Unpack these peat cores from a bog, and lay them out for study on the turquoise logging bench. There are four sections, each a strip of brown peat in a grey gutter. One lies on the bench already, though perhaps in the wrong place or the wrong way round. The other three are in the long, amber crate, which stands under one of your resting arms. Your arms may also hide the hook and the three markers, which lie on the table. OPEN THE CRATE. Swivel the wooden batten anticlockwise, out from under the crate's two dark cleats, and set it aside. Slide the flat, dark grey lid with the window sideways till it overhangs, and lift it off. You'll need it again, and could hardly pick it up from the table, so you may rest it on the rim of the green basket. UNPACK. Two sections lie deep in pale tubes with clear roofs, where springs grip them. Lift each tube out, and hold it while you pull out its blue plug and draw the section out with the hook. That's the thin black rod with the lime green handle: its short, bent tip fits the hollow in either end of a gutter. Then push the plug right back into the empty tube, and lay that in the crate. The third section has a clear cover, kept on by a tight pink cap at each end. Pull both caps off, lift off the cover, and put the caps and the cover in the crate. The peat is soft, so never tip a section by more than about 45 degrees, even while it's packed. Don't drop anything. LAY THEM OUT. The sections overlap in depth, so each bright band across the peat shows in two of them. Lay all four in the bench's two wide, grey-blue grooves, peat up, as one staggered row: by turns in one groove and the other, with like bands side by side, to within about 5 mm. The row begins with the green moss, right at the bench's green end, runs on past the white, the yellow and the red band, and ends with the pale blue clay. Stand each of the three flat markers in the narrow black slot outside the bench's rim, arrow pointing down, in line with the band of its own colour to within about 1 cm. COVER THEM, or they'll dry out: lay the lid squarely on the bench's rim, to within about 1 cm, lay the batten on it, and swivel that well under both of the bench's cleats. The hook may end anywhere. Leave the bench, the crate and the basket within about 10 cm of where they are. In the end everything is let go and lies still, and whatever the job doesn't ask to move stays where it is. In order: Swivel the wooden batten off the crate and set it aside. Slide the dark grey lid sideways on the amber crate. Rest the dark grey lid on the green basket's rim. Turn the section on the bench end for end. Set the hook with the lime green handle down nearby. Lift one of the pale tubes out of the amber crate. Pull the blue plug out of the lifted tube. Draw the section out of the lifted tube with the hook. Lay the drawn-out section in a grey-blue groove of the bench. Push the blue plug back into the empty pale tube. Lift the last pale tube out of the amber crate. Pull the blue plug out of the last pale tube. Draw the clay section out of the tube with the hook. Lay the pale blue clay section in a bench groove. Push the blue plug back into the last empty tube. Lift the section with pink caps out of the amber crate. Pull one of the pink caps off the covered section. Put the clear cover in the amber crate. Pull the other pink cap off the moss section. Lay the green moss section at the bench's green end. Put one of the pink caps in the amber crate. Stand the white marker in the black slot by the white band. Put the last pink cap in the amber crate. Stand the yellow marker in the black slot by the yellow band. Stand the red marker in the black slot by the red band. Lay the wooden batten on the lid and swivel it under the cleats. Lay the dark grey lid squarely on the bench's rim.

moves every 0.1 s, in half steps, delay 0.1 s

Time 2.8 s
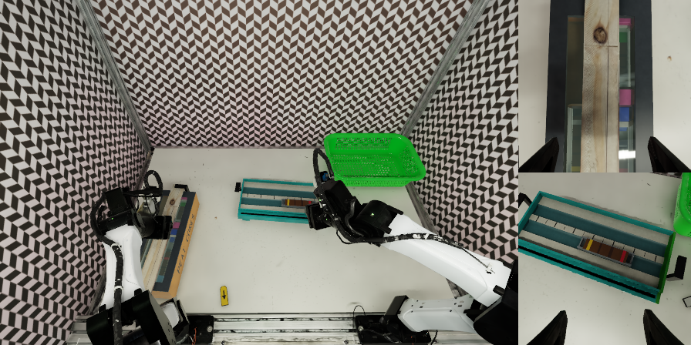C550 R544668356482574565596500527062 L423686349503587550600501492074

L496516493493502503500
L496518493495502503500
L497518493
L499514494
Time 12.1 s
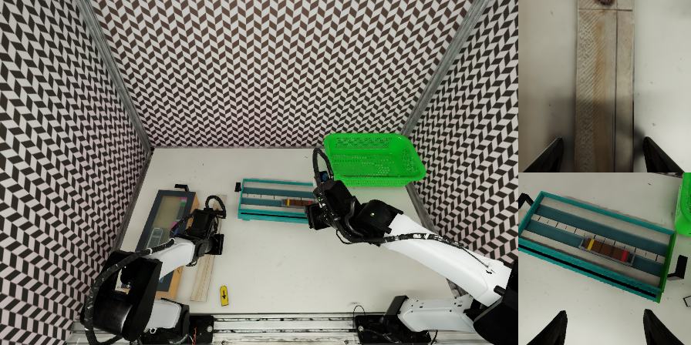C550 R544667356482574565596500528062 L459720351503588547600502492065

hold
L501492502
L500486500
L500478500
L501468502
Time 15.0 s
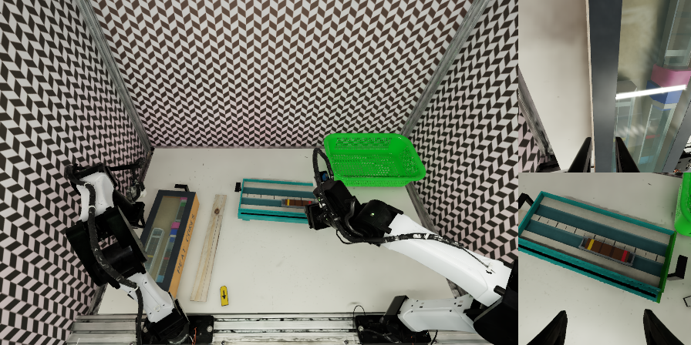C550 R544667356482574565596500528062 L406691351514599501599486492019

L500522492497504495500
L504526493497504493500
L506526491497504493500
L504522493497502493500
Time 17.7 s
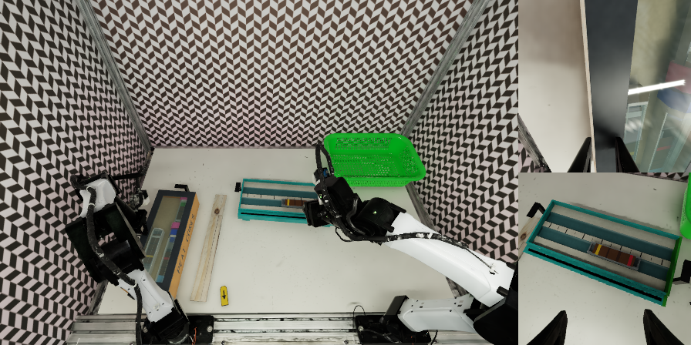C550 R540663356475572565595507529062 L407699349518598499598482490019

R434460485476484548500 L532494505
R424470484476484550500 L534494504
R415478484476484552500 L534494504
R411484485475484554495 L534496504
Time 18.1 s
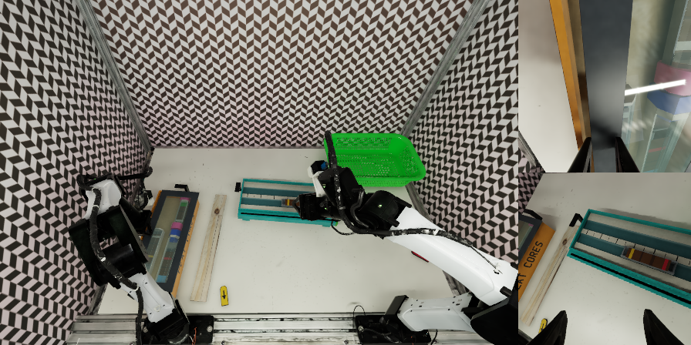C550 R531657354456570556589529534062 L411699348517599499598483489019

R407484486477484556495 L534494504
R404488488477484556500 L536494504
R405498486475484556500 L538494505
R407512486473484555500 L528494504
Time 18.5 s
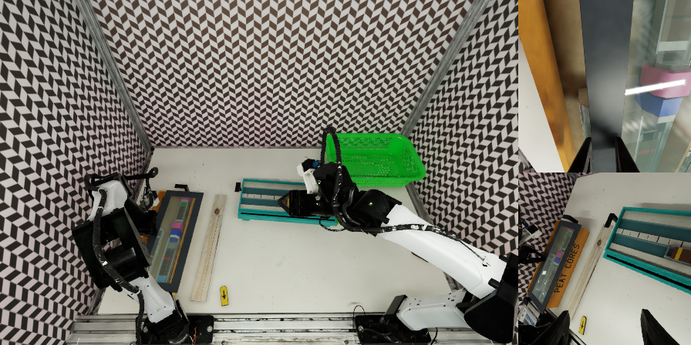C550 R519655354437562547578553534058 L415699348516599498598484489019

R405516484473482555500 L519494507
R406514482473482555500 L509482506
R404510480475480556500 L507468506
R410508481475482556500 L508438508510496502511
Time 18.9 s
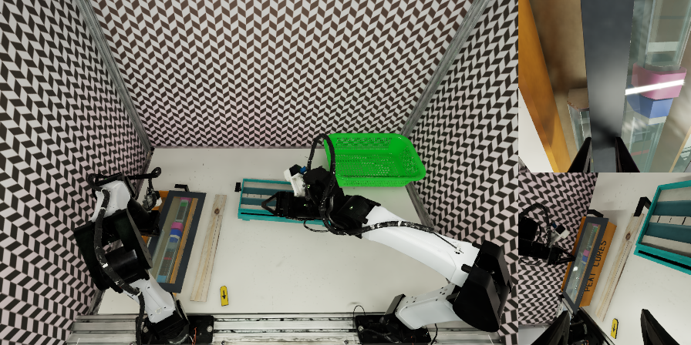C550 R507660353422551536562573528058 L416699348516599498598484490019

R414508482477482554500 L508410510515496506511
R436498485482484543500 L506414512517496508506
R442496484484484541500 L509412514522496511516
R444496483484486541500 L515414514523496514516
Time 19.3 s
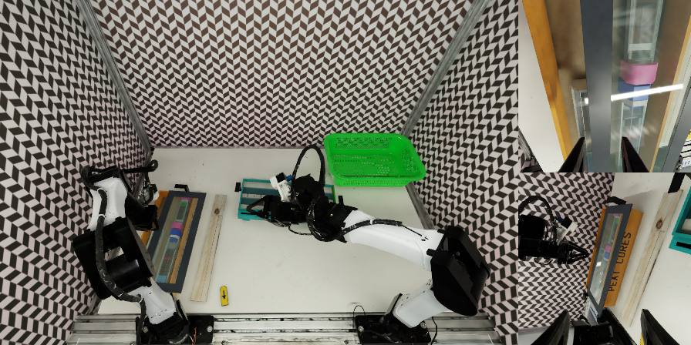C550 R496665352411538527544587521058 L417689348514599504598486489032

R449504482485486538500 L515414514525496514508
R445518481481484539500 L519404523532494520500
R444518483478484540500 L522404528536492521500
R453510483483484537500 L519422525530492519500
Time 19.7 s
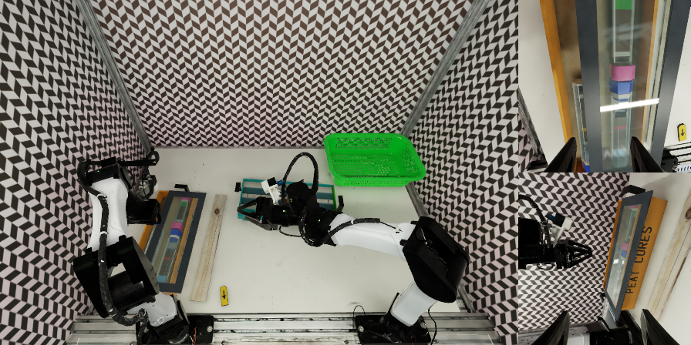C550 R488668352405525521528595515058 L421678349509598516599493488044

R447516479481484539500 L503446521521492515500
R441516478480482543500 L492468517512490511500
R456510479486486536500 L488482518508492508500
R453514481489488528500 L488482516506494508500
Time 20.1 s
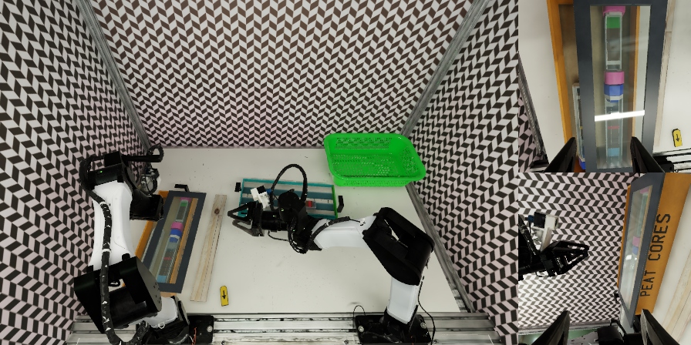C550 R479676351402513514514599504058 L424671350505597523599498489044

R448500486496490526500 L490482516508496508500
R439506488500492525500 L490482516508496508500
R437532487500494516500 L490486516507496506500
R441546488500496510500 L493488513507498506500
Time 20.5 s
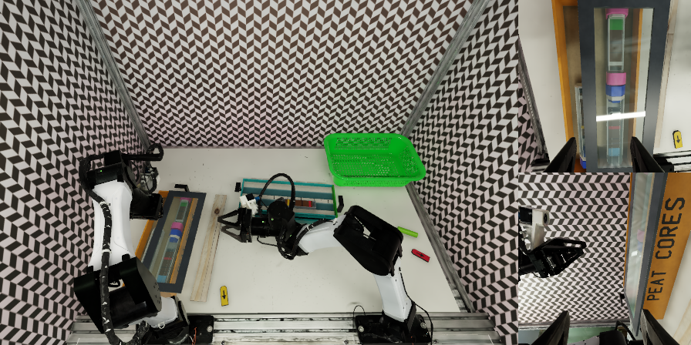C550 R470681349401504510504600500058 L423670350503597524600500490044

R446546494502498509500 L493492511
R462530497503500507500 L497498505
R469526499503500507500
R475522500503500507500
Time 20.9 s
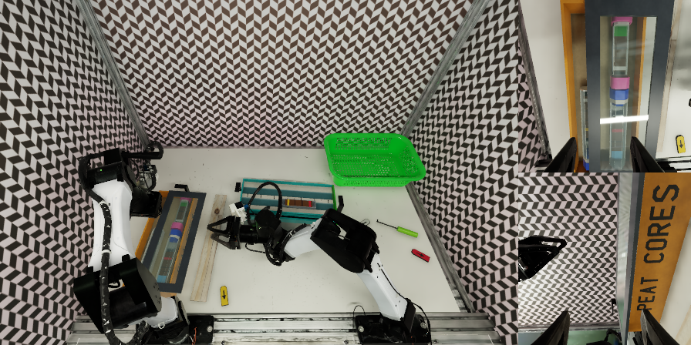C550 R462690348400503509503600499058 L422669352500597526600502491044

R475524500504500507500
R479530495
R483526494
R485518494
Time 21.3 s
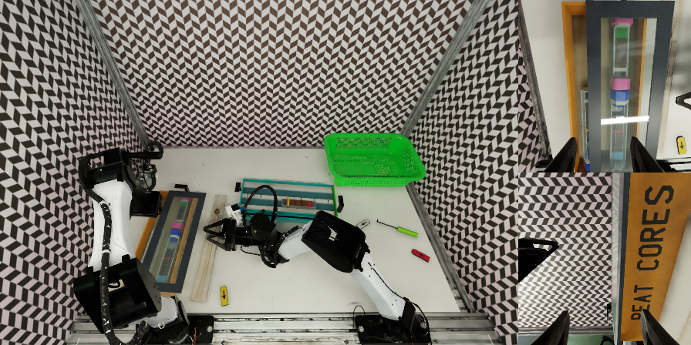C550 R458694349400502510502600499058 L422669352500596527600502491044

R489512495
R489514495
R489518495
R489520495
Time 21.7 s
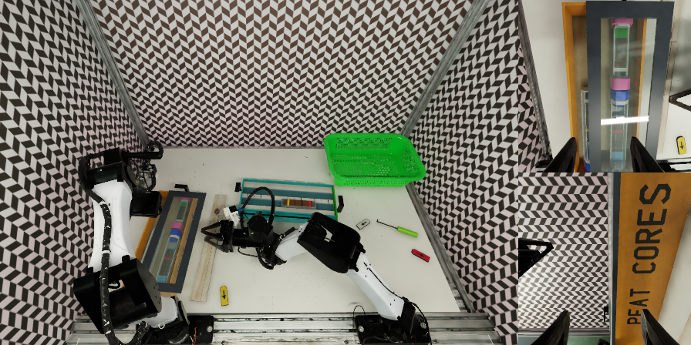C550 R456696349401501510501600500058 L422669352500596527600502491044

R493516494
R497510495
R499508494
R499506494
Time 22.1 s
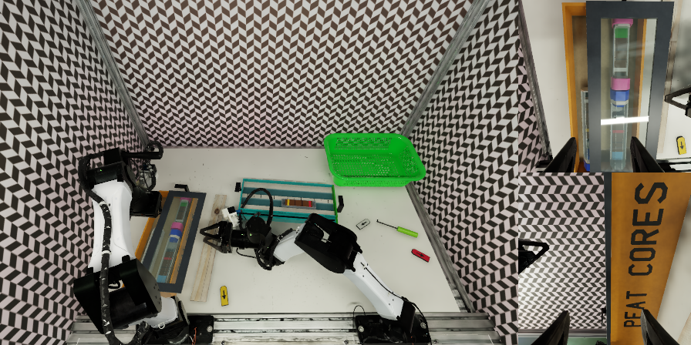C550 R455697349401501510501600500058 L422669352500596527600502491044

R499508494
R499508494
R499508496
R501506496
R501508496
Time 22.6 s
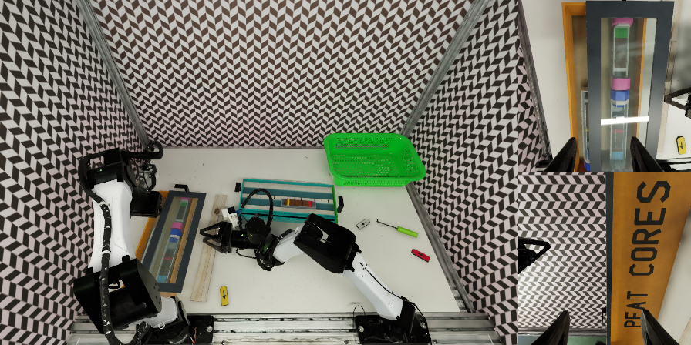C550 R455697348401499510499600501058 L422669352500596527600502491044

R500506498
R502506499
R489504502
R479504503
R470504505
R469502501
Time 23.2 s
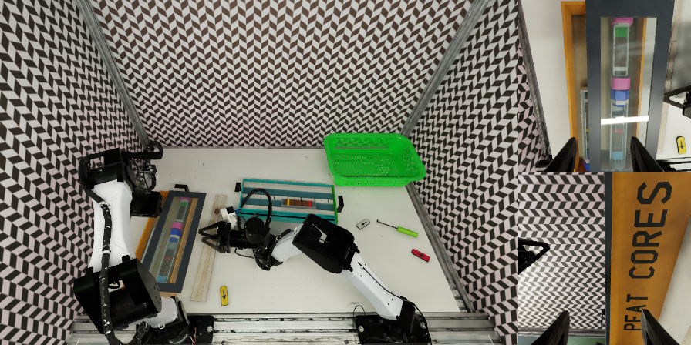C550 R453698349400499510499600501058 L422669352500596527600502491044

R473502500
R477502501
R481506504
R482506506
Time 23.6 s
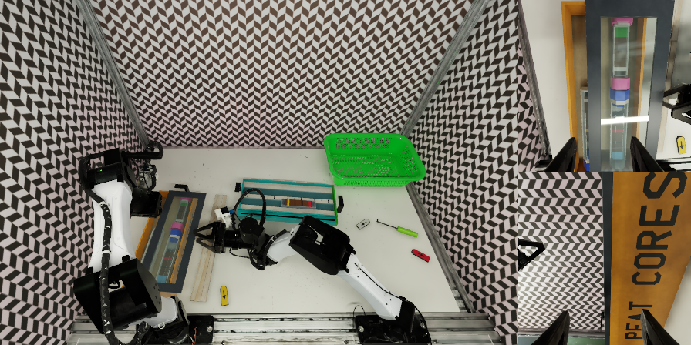C550 R449698348400499508499600501058 L422669352500596527600502491044

R480508506
R482506506
R488502506
R495500505
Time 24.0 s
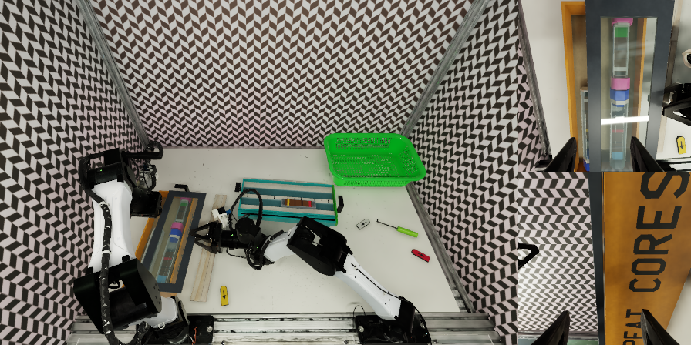C550 R447699348400499508499600501058 L422669352500596527600502491044

R497500505
R497498505
R497498505
R497498503
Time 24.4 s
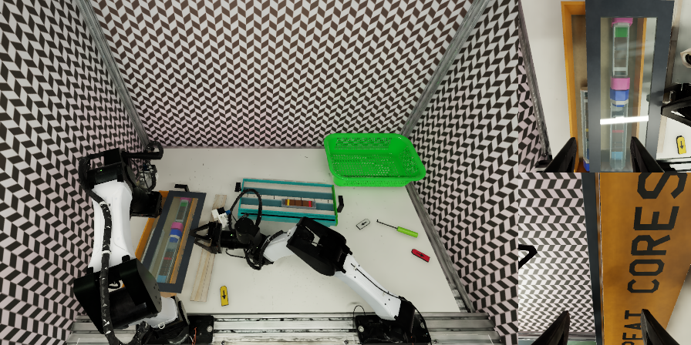C550 R446699349400500508500600501058 L422669352500596527600502491044

hold
hold
hold
R500496500
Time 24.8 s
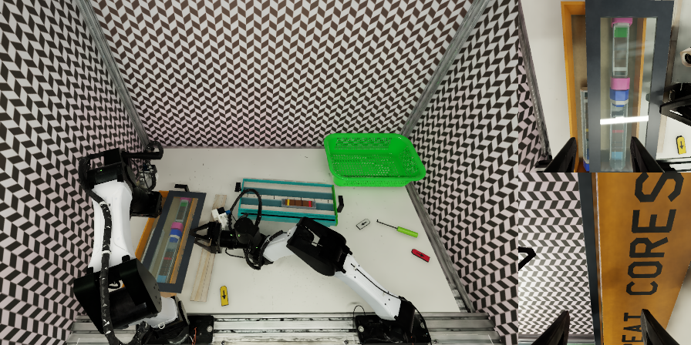C550 R446700349400500509500600500058 L422669352500596527600502491044

R500496500
R500496500500500500460
R500496500500500500460
R500496500500500500462
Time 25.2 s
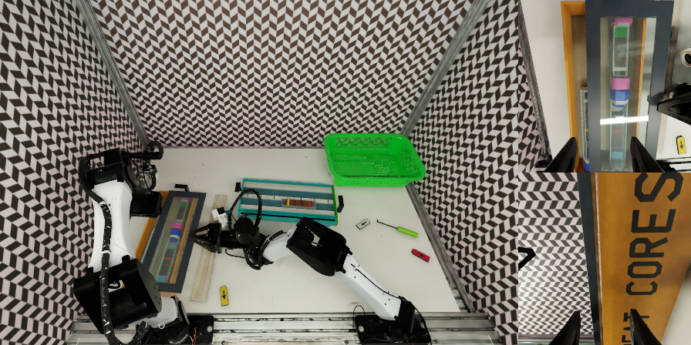C550 R446700349400500509500600500029 L422669352500596527600502491044

R500494500500500500482
R502502500499500498495
R502508499
R502506499
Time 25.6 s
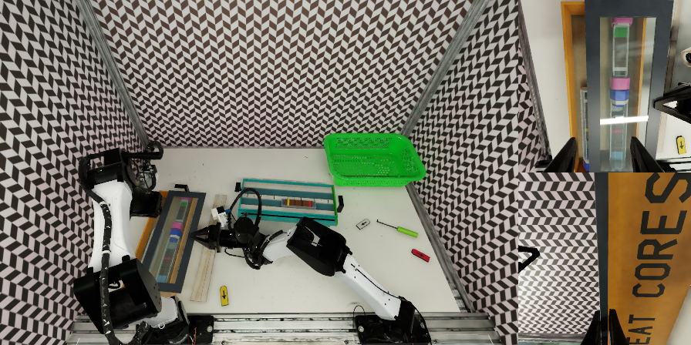C550 R446698349400499509499600501005 L422669352500596527600502491044

R502506499
R502494499
R502482499
R502466499
R502450499
R516444502
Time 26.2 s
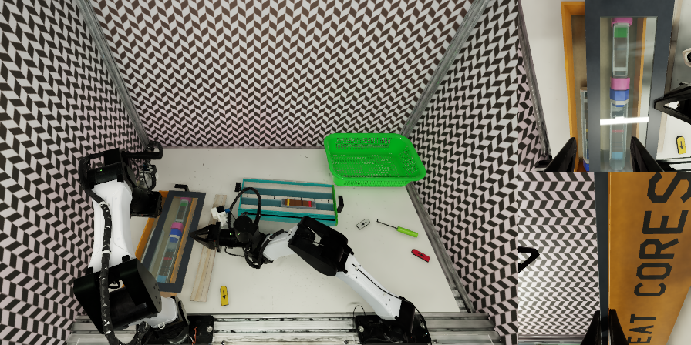C550 R446697349400501509501600501005 L422669352500596527600502491044

R525438506
R550426516501500506496
R568412526502500511496
R581404533503500513496
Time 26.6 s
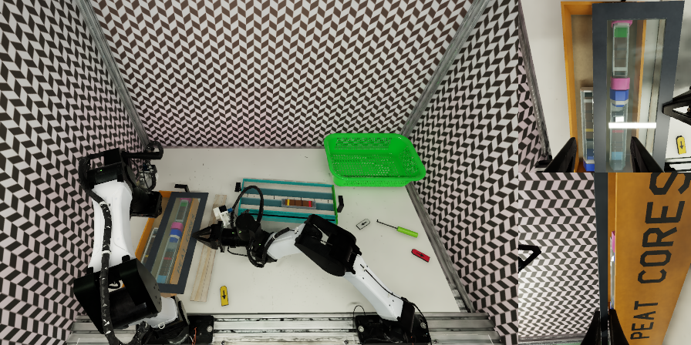C550 R451695348401508508508600498005 L422669352500596527600502491044

R583392542506500518496
R582390546510502521496
R585392551511504521496
R586394545511502521496
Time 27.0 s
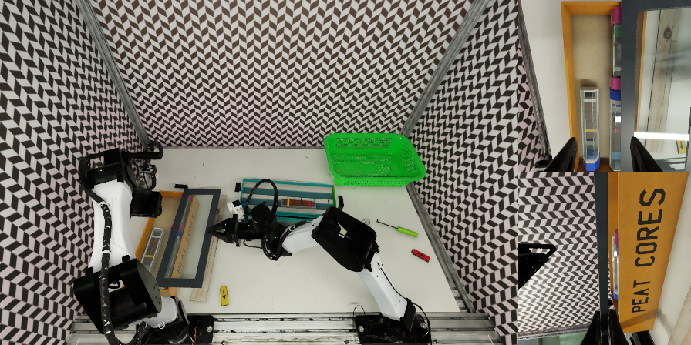C550 R462691350401510506510599495005 L422669352500596527600502491044

R585394551513506522496
R585398542513502522496
R582402527515496522496
R580408519516494520496
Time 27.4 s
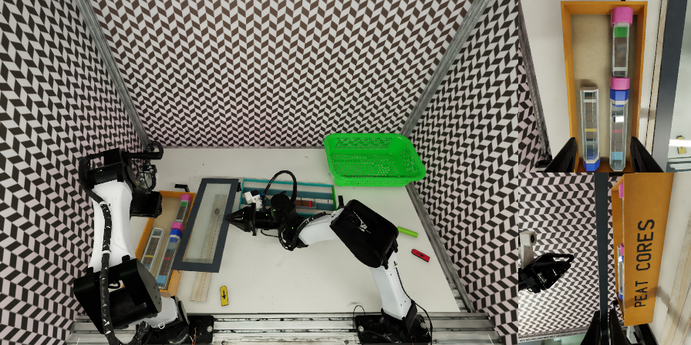C550 R476685359401510512509599493005 L422669352500596527600502491044

R580410517516496520496
R583410522518500521496
R583412522518502519496
R585414524518510519496
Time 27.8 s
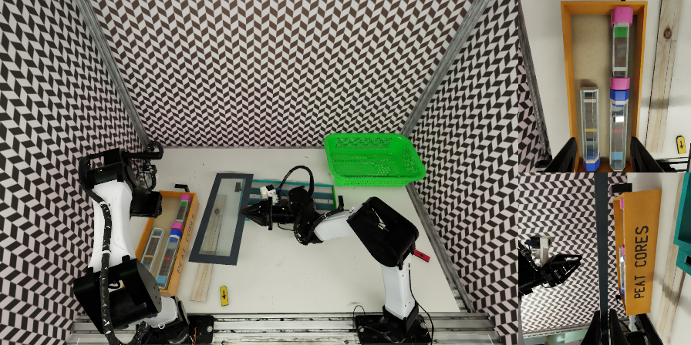C550 R490682363401510514509599492005 L422669352500596527600502491044

R585416524520516519496
R577420522521520517496
R578422526523524518496
R581422531523528518496
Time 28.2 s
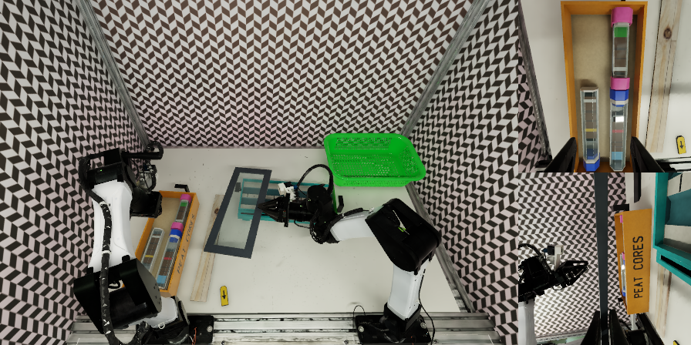C550 R503680365403510522508599491005 L422669352500596527600502491044

R578424535523528516496
R582424538523530516496
R584424538523532516496
R581428533523530516496
